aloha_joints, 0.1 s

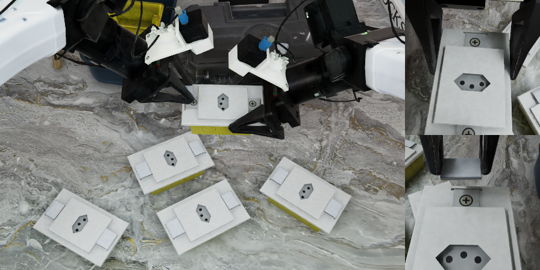R joints 19 100 68 -30 -53 -56, 327 -57 144, 1 85 -52, 100 -2 -2, 77. L joints -26 104 89 -51 41 52, 327 23 185, -1 -72 -69, -100 -2 4, 26. Camera -110 3 746, 54 -1 -84, -1 -100 1
[-0.453, 1.812, 1.555, -0.890, 0.710, 0.910, 0.29, 0.324, 1.748, 1.188, -0.526, -0.929, -0.985, 0.86]

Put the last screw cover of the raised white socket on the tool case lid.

[-0.435, 1.925, 1.655, -0.818, 0.697, 0.853, 0.00, 0.219, 1.814, 1.290, -0.691, -0.943, -1.136, 0.41]
